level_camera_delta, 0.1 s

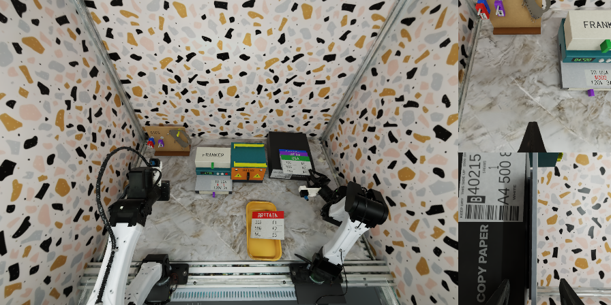R 417 801 514, -43 3 90, 0 -100 4, 50. L -248 657 366, 0 71 71, 100 0 1, 0. Camera 905, 1 78 63, 100 -2 0

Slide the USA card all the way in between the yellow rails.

R500500500500500500491 L500500500500500500500
